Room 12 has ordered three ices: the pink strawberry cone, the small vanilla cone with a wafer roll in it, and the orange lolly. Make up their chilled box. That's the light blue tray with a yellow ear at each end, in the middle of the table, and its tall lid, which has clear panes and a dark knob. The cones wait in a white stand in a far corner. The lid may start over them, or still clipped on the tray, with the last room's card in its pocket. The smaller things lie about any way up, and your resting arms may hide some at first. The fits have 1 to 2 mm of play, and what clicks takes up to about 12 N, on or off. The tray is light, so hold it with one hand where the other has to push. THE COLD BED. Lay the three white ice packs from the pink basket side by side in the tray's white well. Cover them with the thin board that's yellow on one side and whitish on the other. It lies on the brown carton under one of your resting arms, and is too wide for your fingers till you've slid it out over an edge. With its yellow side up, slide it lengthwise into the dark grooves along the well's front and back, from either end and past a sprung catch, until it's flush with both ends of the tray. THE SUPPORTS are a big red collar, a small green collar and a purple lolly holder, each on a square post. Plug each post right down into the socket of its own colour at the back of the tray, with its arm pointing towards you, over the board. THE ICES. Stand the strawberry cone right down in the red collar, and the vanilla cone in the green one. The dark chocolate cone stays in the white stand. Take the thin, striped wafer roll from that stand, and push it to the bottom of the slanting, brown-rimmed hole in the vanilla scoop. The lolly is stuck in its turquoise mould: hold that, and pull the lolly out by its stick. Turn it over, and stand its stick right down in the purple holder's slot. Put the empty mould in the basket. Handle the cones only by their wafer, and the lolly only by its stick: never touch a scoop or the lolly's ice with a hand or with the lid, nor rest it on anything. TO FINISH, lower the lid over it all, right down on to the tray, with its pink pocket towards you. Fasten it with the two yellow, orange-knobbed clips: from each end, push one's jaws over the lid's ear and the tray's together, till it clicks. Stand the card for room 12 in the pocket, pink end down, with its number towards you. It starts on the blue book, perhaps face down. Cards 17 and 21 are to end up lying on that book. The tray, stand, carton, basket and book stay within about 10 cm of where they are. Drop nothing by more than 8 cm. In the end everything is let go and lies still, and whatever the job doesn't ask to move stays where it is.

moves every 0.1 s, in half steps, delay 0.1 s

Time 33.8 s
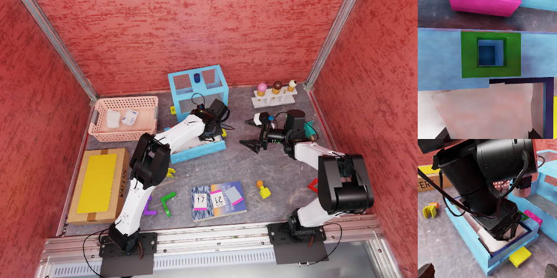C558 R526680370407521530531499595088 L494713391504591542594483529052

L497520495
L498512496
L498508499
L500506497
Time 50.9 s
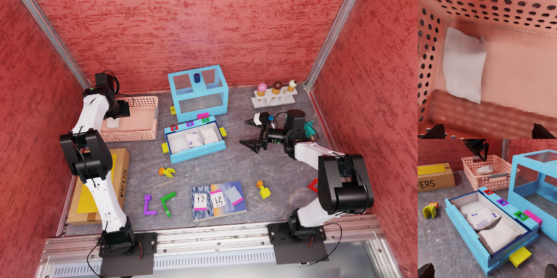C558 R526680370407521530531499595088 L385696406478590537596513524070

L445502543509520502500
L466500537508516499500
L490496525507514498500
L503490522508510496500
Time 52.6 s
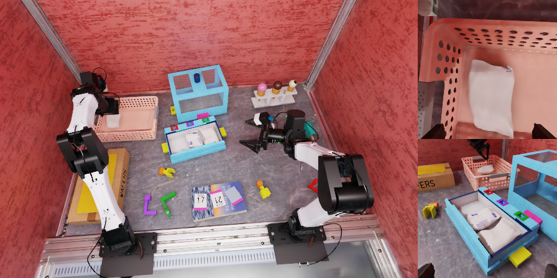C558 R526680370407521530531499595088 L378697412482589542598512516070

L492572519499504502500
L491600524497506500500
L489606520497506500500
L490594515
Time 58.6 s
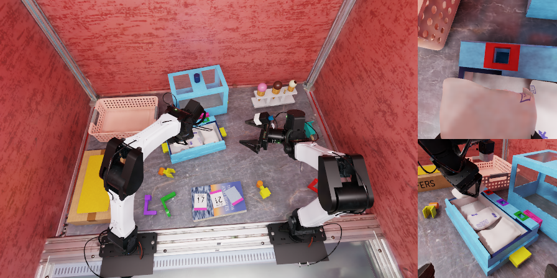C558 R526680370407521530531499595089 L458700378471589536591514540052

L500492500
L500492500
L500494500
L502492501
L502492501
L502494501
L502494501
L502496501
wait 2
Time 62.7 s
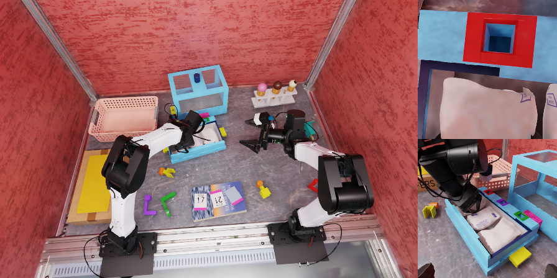C558 R526680370407521530531499595089 L458715378475589537591509540056

L498498499500500500510
hold
hold
hold
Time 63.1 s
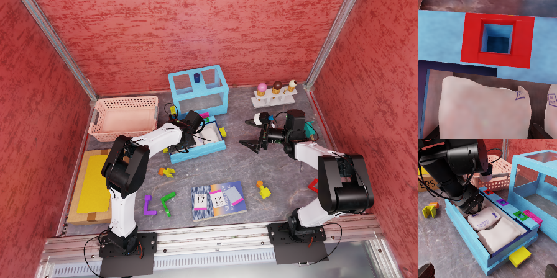C558 R526680370407521530531499595089 L459715378475589538591509540066

L501478498
L505456497
L503420500
L499388502501502498500
L460376486501508493500
L421378468496514489500
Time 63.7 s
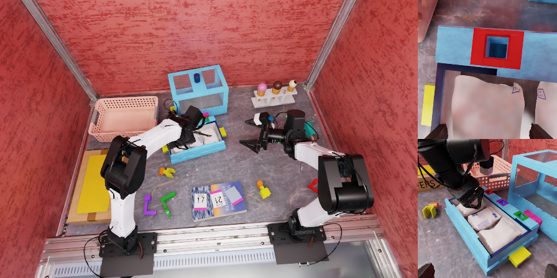C558 R526680370407521530531499595089 L458705379476589537591508540066

L382398446492518488508
L369420436486524489508
L373442432485530490509
L379450434483534489505
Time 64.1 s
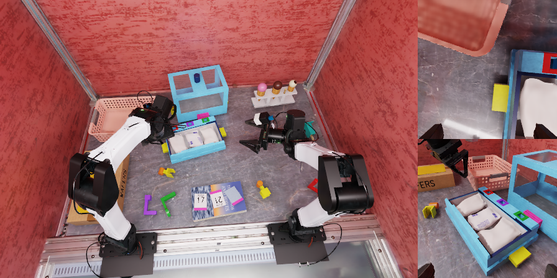C558 R526680370407521530531499595089 L437690372481591536592505538074

L383454435486534489507
L386454437487536487505
L390460435487538487507
L393464438488538486505
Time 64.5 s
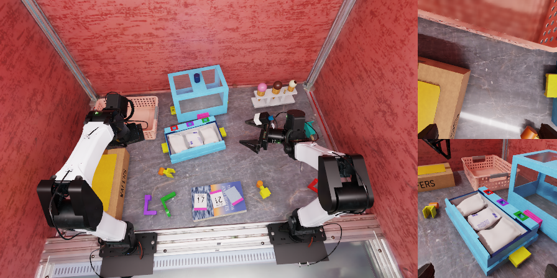C558 R526680370407521530531499595089 L409682361489595530595502531083

L398464442490540484505
L401458451494542485500
L416464461497542485500
L431480468494540485500
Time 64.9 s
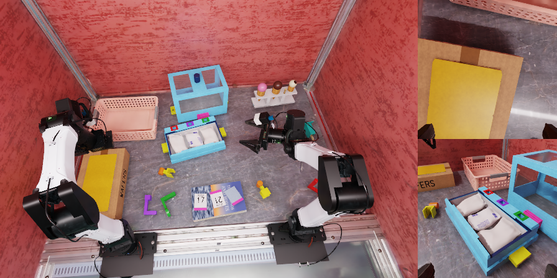C558 R526680370407521530531499595089 L387677350496597525597498524087

L459494478494536485500
L477494487497532488500
L498492499502524491500
L507488508503518493500
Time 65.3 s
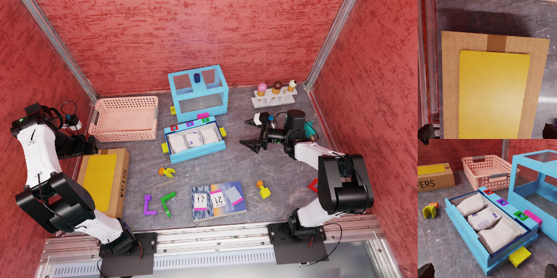C558 R526680370407521530531499595089 L379678346503598520599494513087

L511490512505512494500
L509490515507510495500
L509490515507508495500
L507490513507506495500
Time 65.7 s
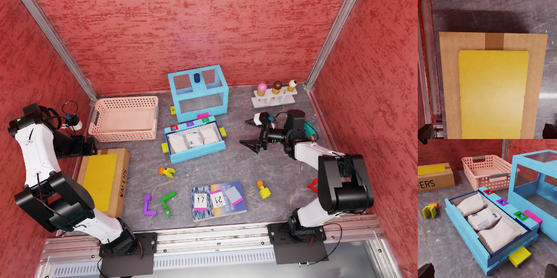C558 R526680370407521530531499595089 L380677346504598520599494509088

L506492512505504497500
L504496508
L503498505
L502498504
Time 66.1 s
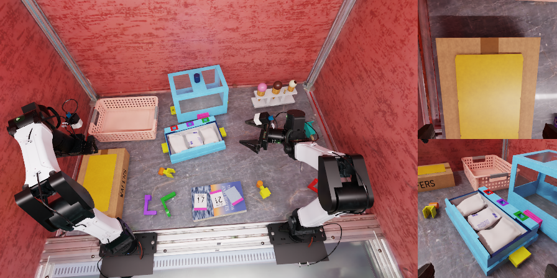C558 R526680370407521530531499595089 L380677347506597522599492507088

hold
hold
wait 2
R481498492490502503495 L498518506496500499500
R463498483481502505495 L497534510492500501500
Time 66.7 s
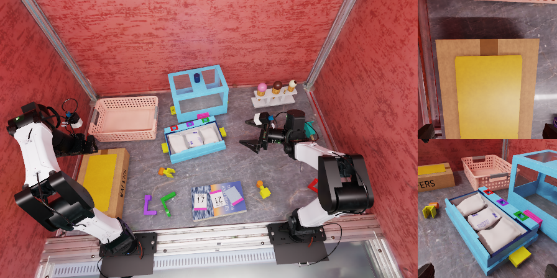C558 R526680370407521530531500595087 L380677347506597522599492507087

R428498468464504513487 L493568522483500499500
R399498453451506517489 L489594530477500500500
R377500445440510521484 L482612532473498502500
R369498449436514523489 L478616531472496503500
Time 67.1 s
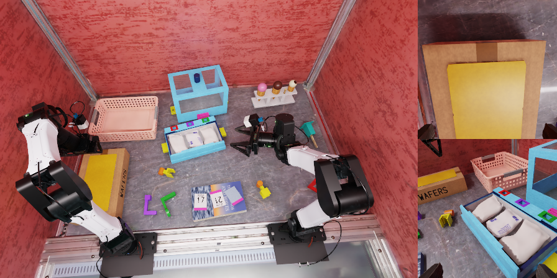C558 R510682362405522523528522594070 L380688352511599512599489506088

R367500455437520524485 L480598522478496505500
R366504459437522524490 L482582516484496508500
R368516464436524523486 L485556506491496508500
R369520465437524521490 L490544500494496508500
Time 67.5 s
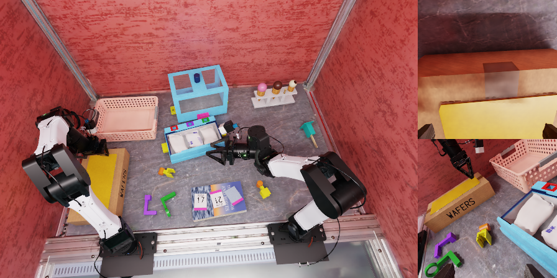C558 R487685350404521517526552581051 L378702356511599504599489506088

R370516468440524524485 L492530494495496506500
R363504473443524526490 L495522493495496506500
R360500473443524529487 L496516492495496503500
R360502470442524531491 L497516490495496503500
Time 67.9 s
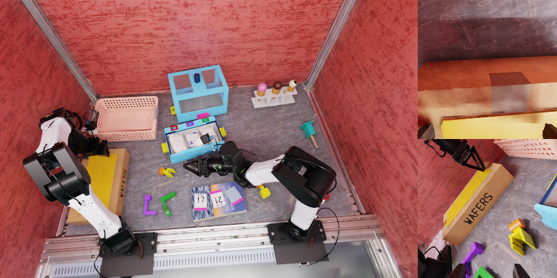C558 R465692340403522514526576559033 L378704357509599504599491506088

R367508471441524529495 L509516489493498502500
R374512471439522528500 L522516489493500502500
R397510479445522528500 L533512488495508503500
R413508484449520526500 L544510487496516499500
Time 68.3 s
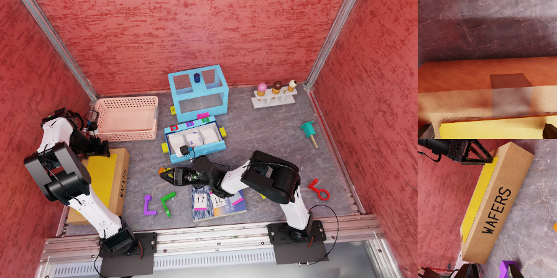C558 R444698332403518514522592533029 L378705357506600503600494506088

R439504493460518522500 L555508485495522496500
R454500499468514518500 L559506483497524495500
R473492504480512515500 L560506479496526492500
R485488506490508513500 L562506477496526492500
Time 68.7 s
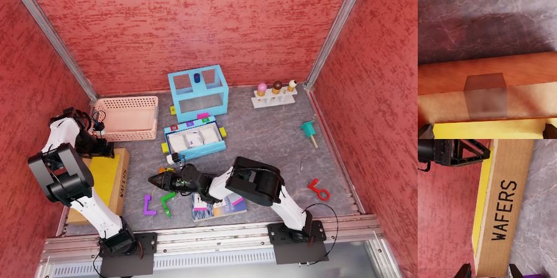C558 R436701330403515517518597515029 L384705356504600502600496496088

R492490504495506509500 L560506476496528492500
R493490502498504509500 L560506473495528493500
R493492502499504507500 L559506471495528493500
R493492502502504507500 L558508469495528493500
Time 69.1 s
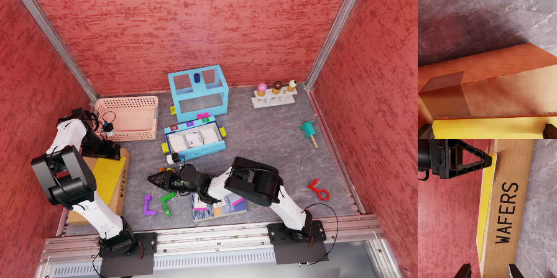C558 R436700330403514518516598512029 L391705355504600502599496484088

R493494499501502506500 L555508467495528493500
R496496499 L553508466495528493500
R497496500 L556508462492528494500
L554508461492528494500
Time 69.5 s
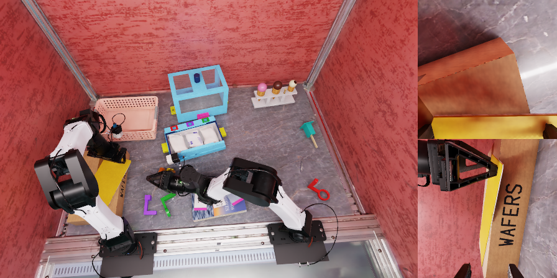C558 R435699330402511519514598512029 L397705353505600502596496472088

L554508458492528494500
L552508454492528494500
L549508452492528494500
L549508452491528495500
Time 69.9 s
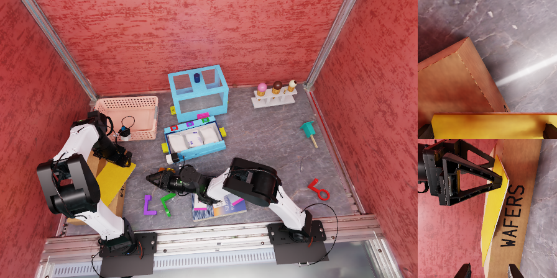C558 R435699330402511519513598512029 L403705350504600501591497459088

L547508451491528495500
L547506448489528494500
L544506448491526493500
L540506450491522493500
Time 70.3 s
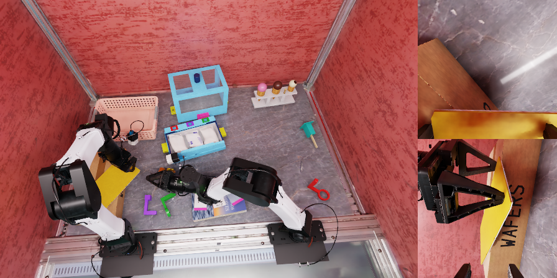C558 R435699330402511519513598512029 L408705347504600501585497448088

L532506457491516493500
L524506463491510493500
L518506468491506493500
L517506470491504493500
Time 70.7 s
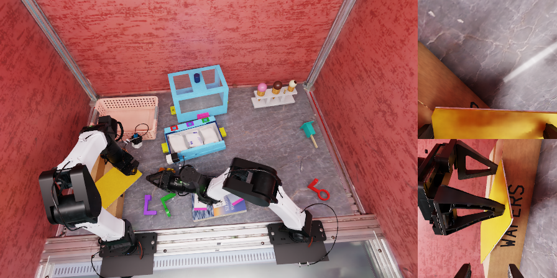C558 R435699330402511519513598512029 L410705345504600501583497444088

L517506470491504493500
L517506470491504493500
L515506471489504494500
L513506474489502494500
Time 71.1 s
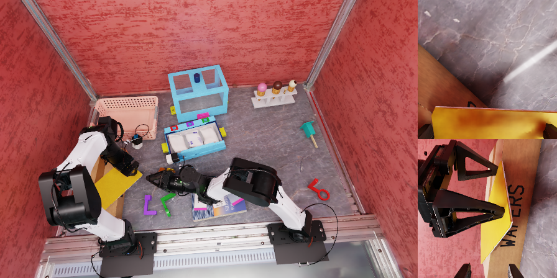C558 R435699330402511519513598512029 L410705344504600501582497443088

L509506479491500495500
L508506481491500495500
L508506481491500495500
L507506482493500497500
L507506482493498497500
L507506482491498498500
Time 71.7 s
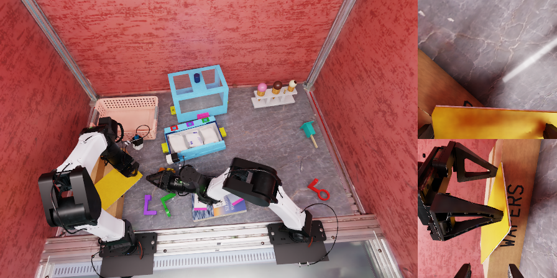C558 R435699330402511519513598512029 L411705343505600500581496442088

L505506484491498498500
L506506487491498498500
L503506487491498498500
L503506487491498498500
L503508487491498498500
L503508487491498498500
L503506487491498498500
L504506488491498498500
L504506488491498498500
L503506487491498498500
L503506487491498498500
L502506488494498498500
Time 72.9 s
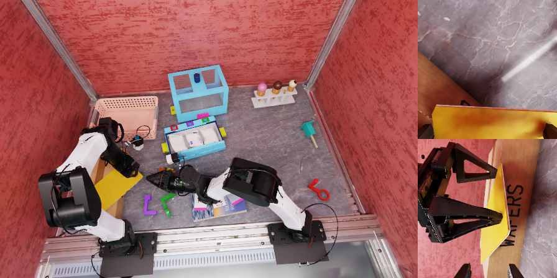C558 R435699330402511519514598512029 L411705343506600500581495441088

L503506490494498498500
L503506490494498498500
L509508482493504499500
L516508477493508499500
L522508469493512499500
L525508466493516497500
L523506468494516495500
L521506471494514495500
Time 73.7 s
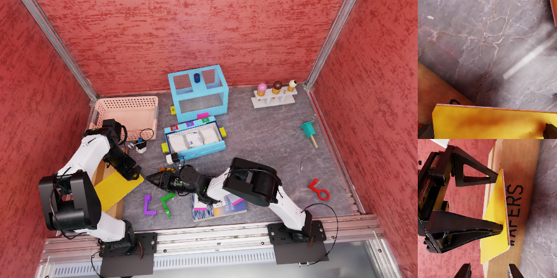C558 R435699330402511519514598512029 L414705340504600498578496437088

L517508475495510496500
L512508482495506496500
L491478511506502502500
L479452542518500507500
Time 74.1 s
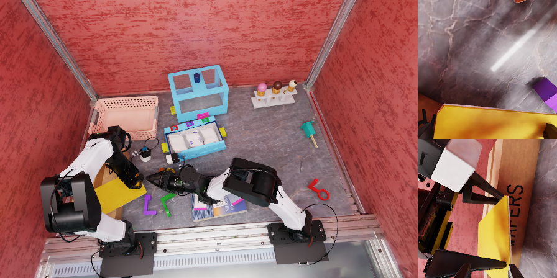C558 R435699330402511519514598512029 L418707330510599486574484435088

L471416549525500504500
L468386553530500504500
L463366547533500501500
L463354537533500501500
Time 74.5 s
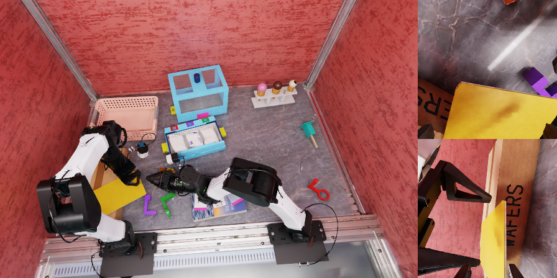C558 R435699330402511519514598512029 L417698332512598487574483435088

L466368527530502501500
L468384521527502501500
L473412517523502503500
L475430521523502506500
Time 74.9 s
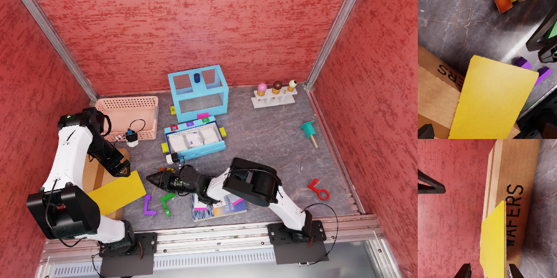C558 R435699330402511519514598512029 L414681333516598493574483435088

L478452524522502507500
L478464524521502509500
L478472524520500511500
L477472525521500512500
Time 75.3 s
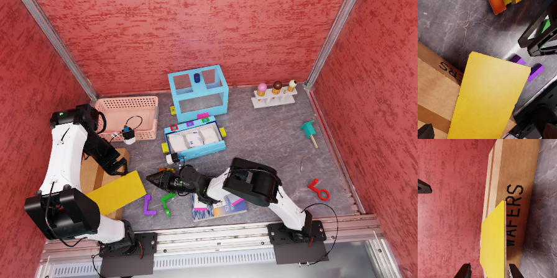C558 R435699330402511519514598512029 L414677333518598494573482434088

L476472527521500512500
L478472528521500512500
L479476527520500511500
L481484521515500510500
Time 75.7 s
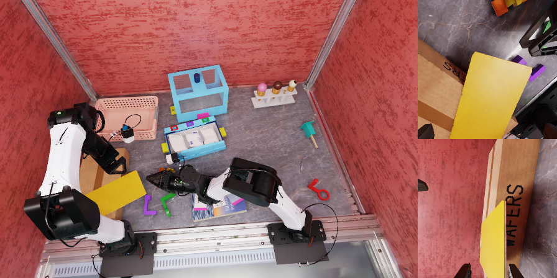C558 R435699330402511519514598512029 L414674334517599498573486433088

L483492518511500509500
L488498516508500506500
L492502514506500505500
L495502509
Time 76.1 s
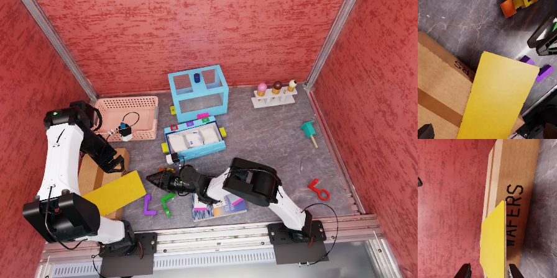C558 R435699330402511519514598512029 L412673335514599501574490433088

L499500504
hold
hold
hold
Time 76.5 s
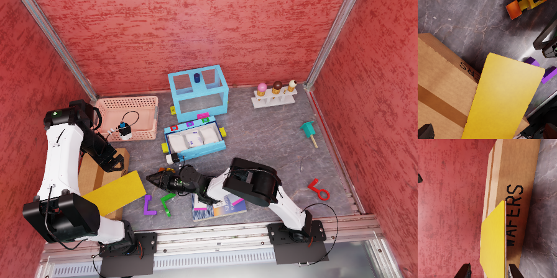C558 R435699330402511519514598512029 L411673336513599503574493433088

R497504495501508498500
R494508488502514497500
R492512484502520494500
R491516483502522494500
R492518488502526494500
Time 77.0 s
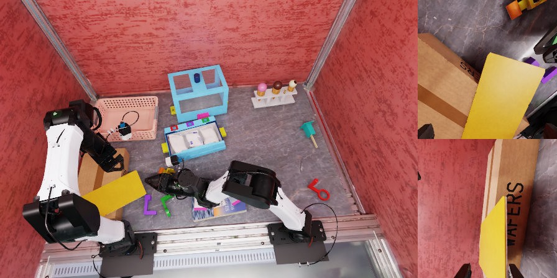C558 R434700328403512523515598512029 L411673336513599503574493433088

R494518495502528494500
R488518506502526494500
R479514514501520496500
R473514524501516496500
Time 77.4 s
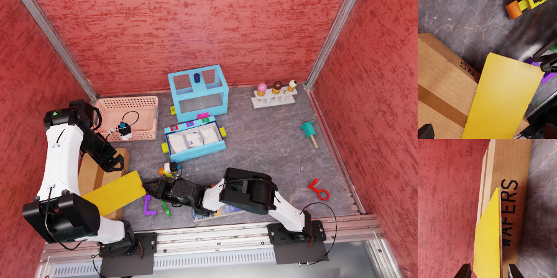C558 R430702325407513533518598512029 L411673336513599503574493433088

R472516529500510497500
R473516524500508497500
R471518523499506494500
R472516519499504494500
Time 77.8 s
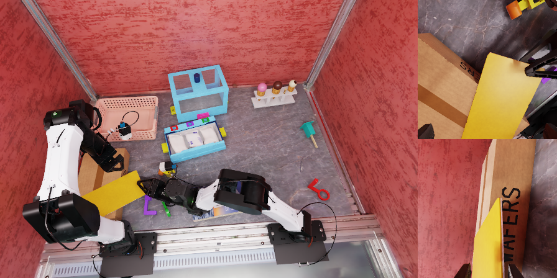C558 R425703328407513535518598512029 L411673336513599503574493433088

R475514518
R486514514
R497516513
R504512511
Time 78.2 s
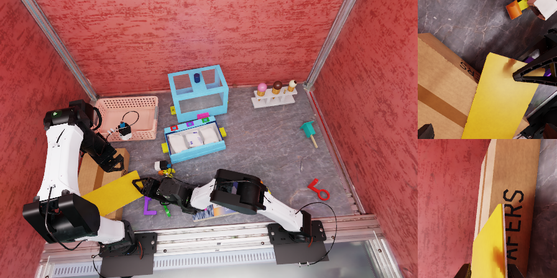C558 R421704329407514535519597512029 L411673336513599503574493433088

R504508511
R503506510
R503506510
R503504510501504498495
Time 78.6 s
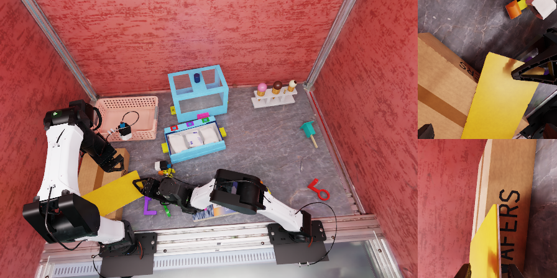C558 R421705329408515536520597512029 L411673336513599503574492433088

R502502507500502500495
R502502504500502500490
R502500501500502500490
R500500500500500500490
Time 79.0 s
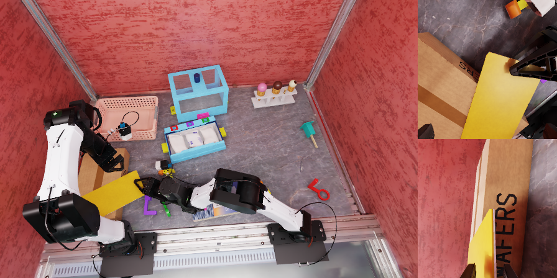C558 R422705330408515537520597511016 L411673336513599503574492433088

R500500500500500500492
R498500499500500500493
R500500497500500500495
R501500498500500500495
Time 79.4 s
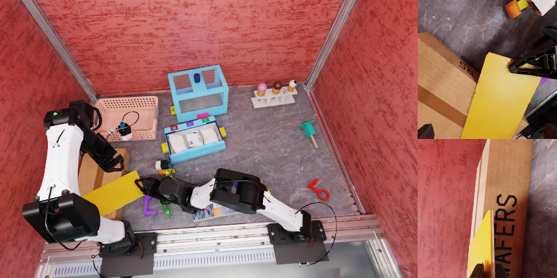C558 R421704330408513537519598511007 L411673336513599503574492433088

R502510497500500497495
R504520498501500493495
R505528497502498488500
R505530497501498486500
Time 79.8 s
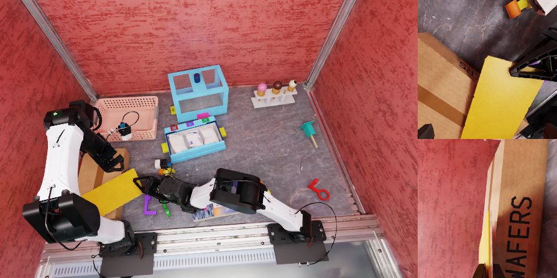C558 R421701330408509537514598511005 L411673336513599503574492433088

R505530497501498486500
R505508497502498488505
R504490495502498488500
R504468495502498488500
R502448494503498490500
R501430493502498494500
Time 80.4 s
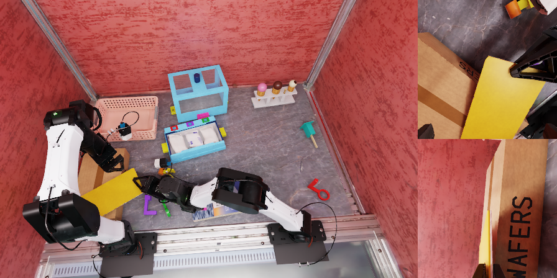C558 R421699330408514537519598510005 L411673336513599503574492433088

R499418494
R508408509
R516396525501500506500
R539398554501502508500
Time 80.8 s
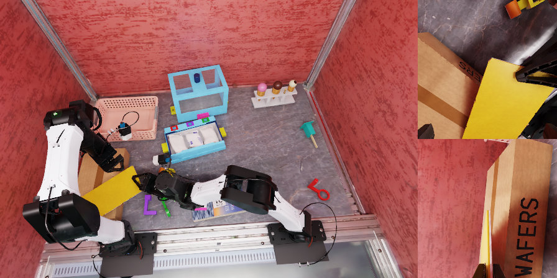C558 R422693330409520537526596512004 L411673336513599503574492433088

R561402584498504512500
R584412603499506514500
R594418606499504514500
R599418594499502517500
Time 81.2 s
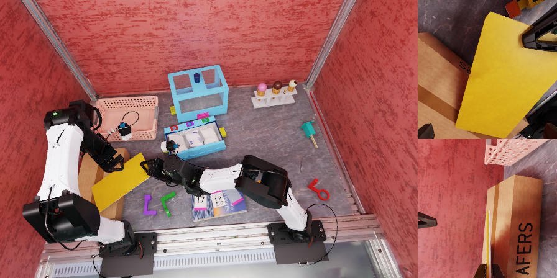C558 R435688346412524540530595509003 L411673336513599503574492433088

R596412585501500518500
R598408576502498520500
R597404570503498522500
R601402566504498524500
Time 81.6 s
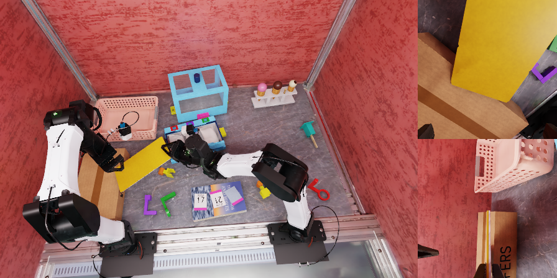C558 R450686360414528542533594505003 L411673336513599503574492433088

R602398561507496526500
R602392556509496527500
R600384551512494530500
R602382546513492531500 L521506506508496496500
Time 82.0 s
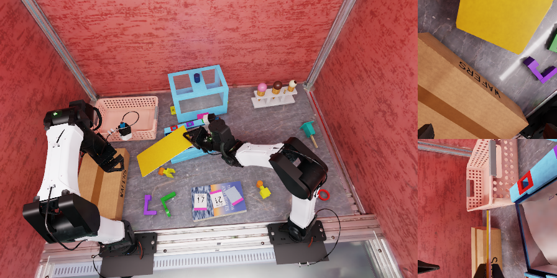C558 R473685375417531546535594499003 L411673336513599503574492433088

R603384541515492530500 L541512512517494495500
R607392536516492528500 L562516522536486487500
R606396534517492527500 L572514535553478481500
R608400528518490525500 L566510545568472472500
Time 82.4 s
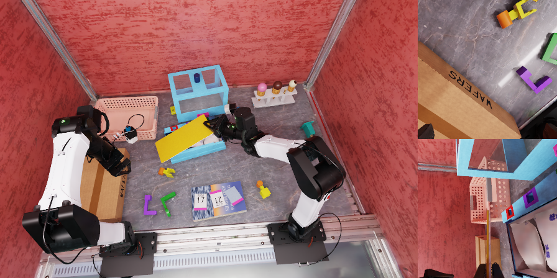C558 R494681384417529548531595496003 L420677334517598513576495435088

R611404525520490523500 L562502557575472467500
R612408520521490522500 L556494565580474461500
R612412517522490520500 L555486569579480458500
R612418513522490517500 L549478570580486454500
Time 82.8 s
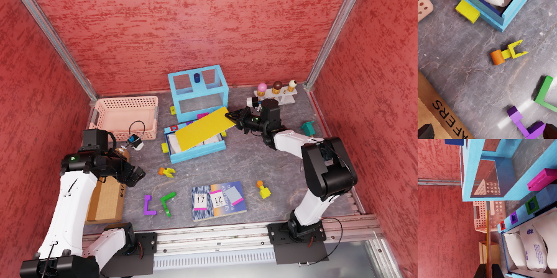C558 R513679391418526550527596494003 L428682334527587540583500444088

R612422510522490517500 L546470570581492452500
R613430509523490516500 L544462566583502451500
R614436511524490514500 L545456559583508451500
R611450515526488513500 L539444554579514456500
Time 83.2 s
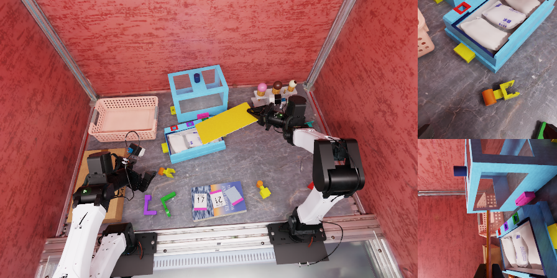C558 R538678395418522553522597493003 L437687338544559568585496448088

R609466521524488512500 L535436549574518462500
R601488527524490512500 L526432541564518472500
R595502532525490510500 L519430533556516481500
R565522544528490507500 L512434527544510489500
